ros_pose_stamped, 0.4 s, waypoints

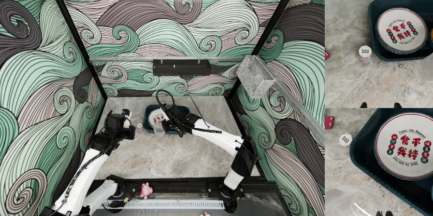R 323 38 207, 50 41 -76, 52 -85 -11, 6. L 260 224 249, 68 -22 -70, -19 -97 11, 29. Camera -125 53 884, 65 0 -76, 0 -100 0
right_pose: {position: {x: 0.3226, y: 0.0383, z: 0.2067}, orientation: {x: -0.909, y: -0.237, z: -0.312, w: 0.142}}
right_gripper: {position: 0.0058}
left_pose: {position: {x: 0.2604, y: 0.2239, z: 0.2492}, orientation: {x: 0.920, y: -0.069, z: 0.375, w: 0.090}}
left_gripper: {position: 0.0287}

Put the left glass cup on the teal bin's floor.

right_pose: {position: {x: 0.3668, y: 0.0114, z: 0.2049}, orientation: {x: -0.905, y: -0.260, z: -0.302, w: 0.148}}
right_gripper: {position: 0.0000}
left_pose: {position: {x: 0.2565, y: 0.2725, z: 0.2212}, orientation: {x: 0.932, y: -0.034, z: 0.348, w: 0.096}}
left_gripper: {position: 0.0296}
